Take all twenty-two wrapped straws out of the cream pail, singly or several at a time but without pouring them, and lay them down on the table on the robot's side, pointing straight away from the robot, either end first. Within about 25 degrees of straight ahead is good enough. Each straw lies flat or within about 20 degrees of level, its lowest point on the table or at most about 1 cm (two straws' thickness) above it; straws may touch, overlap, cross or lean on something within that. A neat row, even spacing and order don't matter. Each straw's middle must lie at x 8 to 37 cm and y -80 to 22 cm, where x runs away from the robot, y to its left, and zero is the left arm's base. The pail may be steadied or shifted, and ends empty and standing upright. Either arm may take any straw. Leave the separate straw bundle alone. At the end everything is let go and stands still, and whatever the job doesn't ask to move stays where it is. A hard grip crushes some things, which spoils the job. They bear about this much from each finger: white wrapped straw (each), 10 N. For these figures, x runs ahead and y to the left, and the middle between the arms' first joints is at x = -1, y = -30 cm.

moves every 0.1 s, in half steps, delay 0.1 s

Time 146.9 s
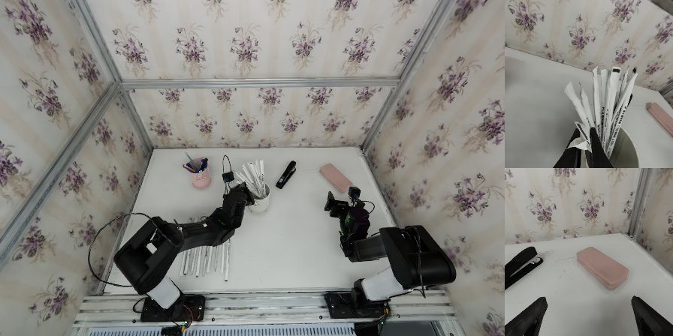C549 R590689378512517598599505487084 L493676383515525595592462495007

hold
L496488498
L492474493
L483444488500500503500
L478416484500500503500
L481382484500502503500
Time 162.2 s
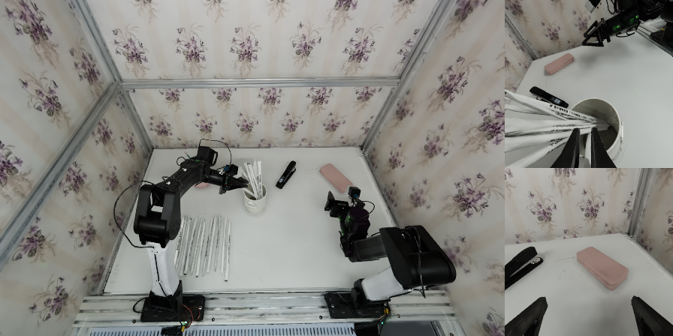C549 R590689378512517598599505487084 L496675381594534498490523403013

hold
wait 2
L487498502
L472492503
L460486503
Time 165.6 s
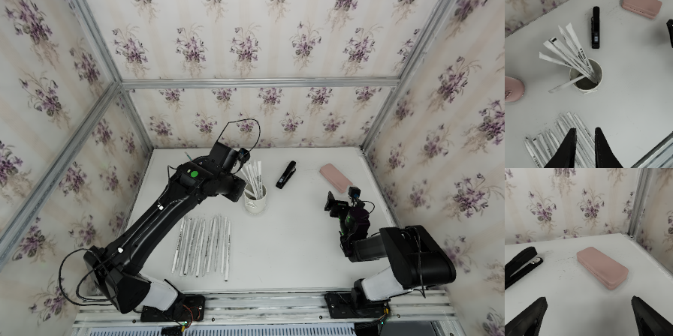C549 R590689378512517598599505487084 L490649360533581549583500444017

hold
hold
hold
L502502503505490494500
L502502506510480487500
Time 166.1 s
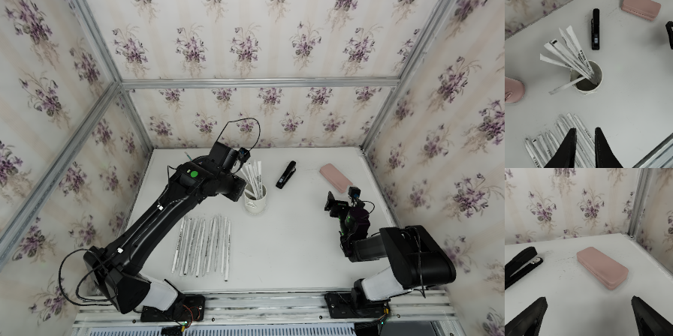C549 R590689378512517598599505487084 L491649360533580550583500444017

L500504510517464480500
L501506514522454476500
L502504523526444471500
L500500530528438467500
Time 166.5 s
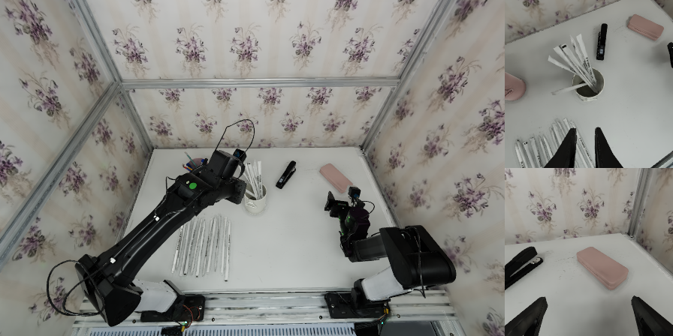C549 R590689378512517598599505487084 L491649360532573561590497457017

L498502534529434466500
L495504536531432464500
L492528539532430463500
L490550540532430463500
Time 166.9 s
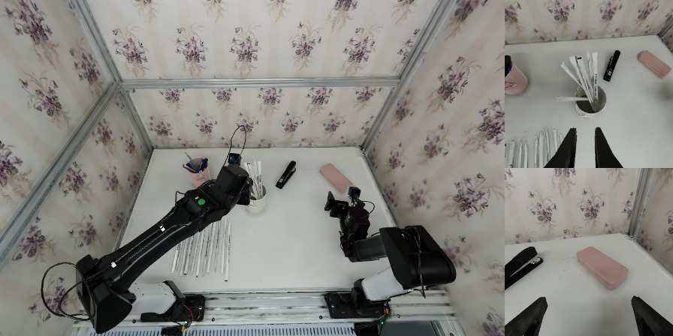C549 R590689378512517598599505487084 L493650363523559577597486482017

L488580541534430465509
L492598546534432465509
L492598543532440469507
L492584536528448471500
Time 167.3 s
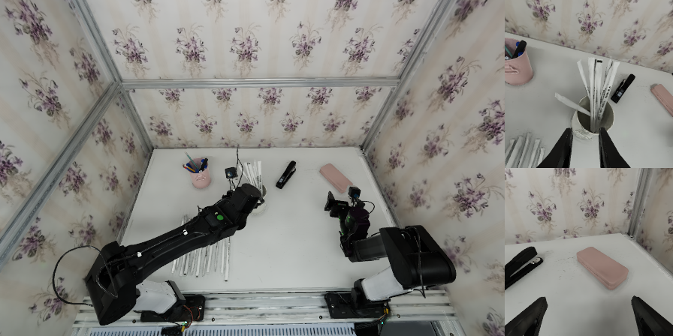C549 R590689378512517598599505487084 L493664368505546588596473509026

L490540523523464478500
L490510513518476484500
L488502504511486492500
L489512498504490499500
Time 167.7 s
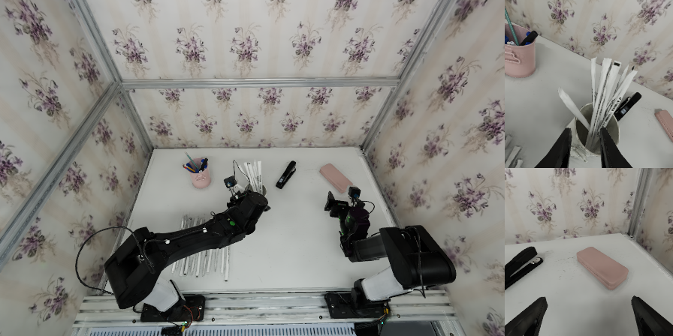C549 R590689378512517598599505487084 L493670372495537593589460521028

L489522496499494506500
L490526493496496508500
L492526493496498508500
L495522496496498508500
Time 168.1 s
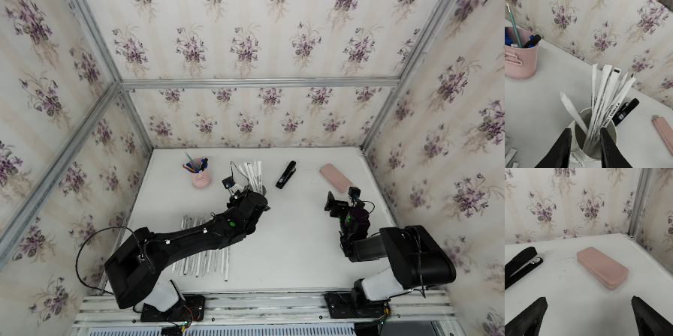C549 R590689378512517598599505487084 L492670372493535594588458522028

L496516498496500505500
L499508498
hold
hold
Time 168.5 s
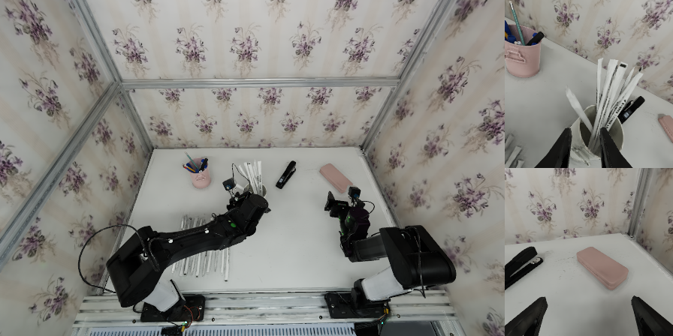C549 R590689378512517598599505487084 L492672372491536593589460523028

hold
L494506509
L488514521
L488520537
L488524551
L495520554
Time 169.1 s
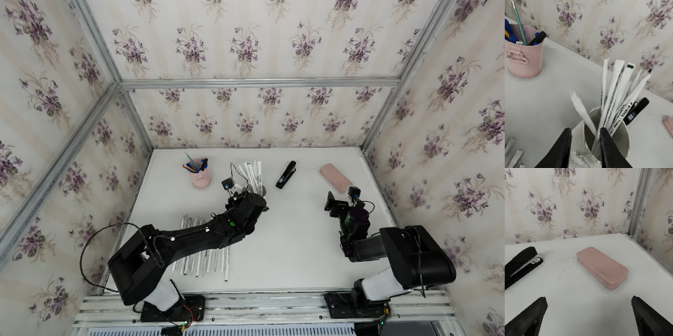C549 R590689378512517598599505487084 L490674375490536593589461525028

L503512550502506499500
L509498536503506498481
L514488525505506496481
L515480516505506494490
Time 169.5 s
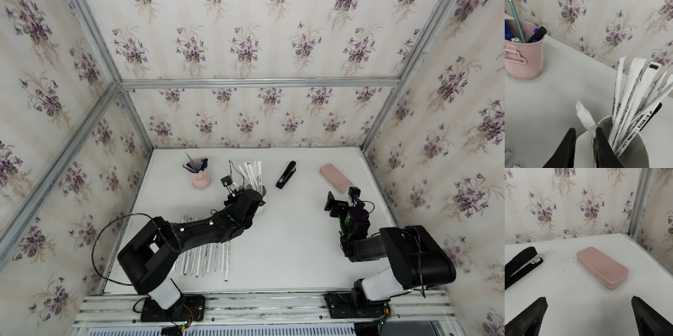C549 R590689378512517598599505487084 L488679380489538592589463526014

L514478515505506494500
L512480513504504495500
L511482514505504496500
L508482511505502496500
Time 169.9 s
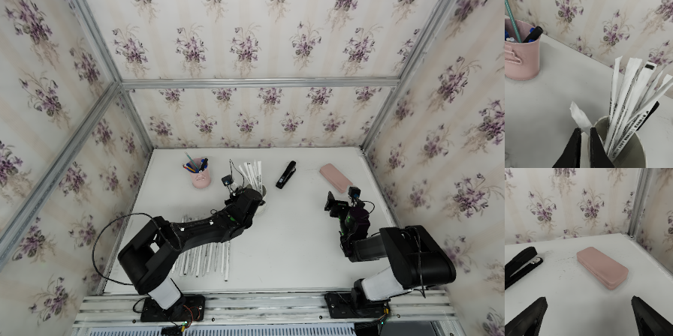C549 R590689378512517598599505487084 L489679380491537592589462525008

L504490509
L502498503
L501500502
hold
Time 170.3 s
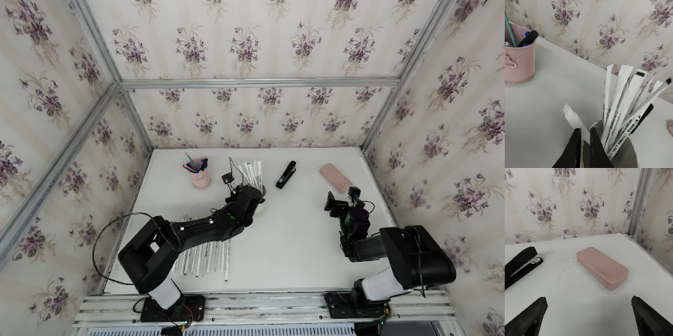C549 R590689378512517598599505487084 L490677382492536593589461523008

L500500500500500500508
L500500500500500500508
L500500500500500500496
L500500500500500500492
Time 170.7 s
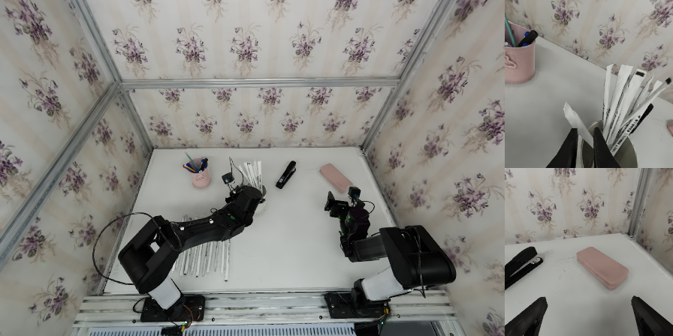C549 R590689378512517598599505487084 L490677382492536593589461523013

hold
hold
hold
hold
L500500500500500500513
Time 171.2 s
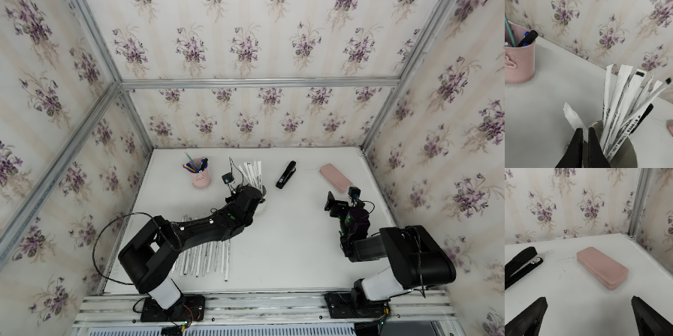C549 R590689378512517598599505487084 L490677382492536593589461523004

L500500500500500500513
L500500500500500500508
hold
hold
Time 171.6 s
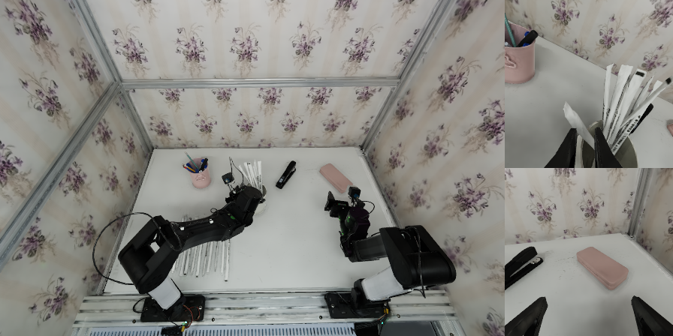C549 R590689378512517598599505487084 L490677382492536593589461523017

hold
L502496486
L501490472
L502484456
L500478443
L493470448495508506500
L484468459488516514500
L482462466480530523500
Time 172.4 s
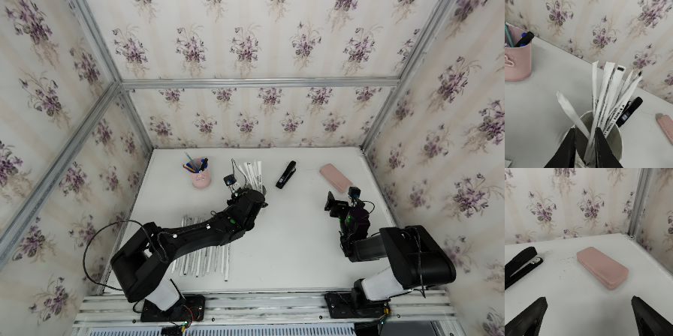C549 R590689378512517598599505487084 L492672376496535593590460519017

L488456467473544530500
L494444469469554536500
L501440464467560540500
L503454458464564542500
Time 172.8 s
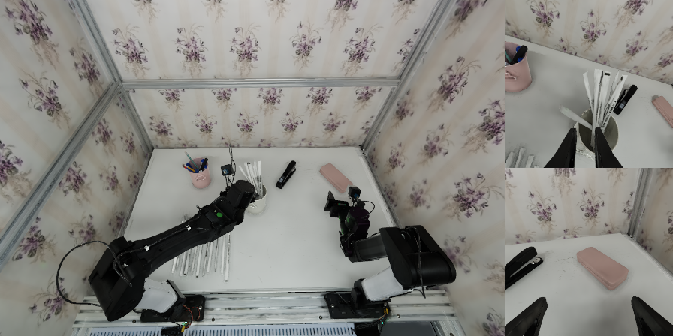C549 R590689378512517598599505487084 L490661374508544590596471505017

L502470449461568544500
L500486440459568546500
L500494433458568544500
L499500428460568543500
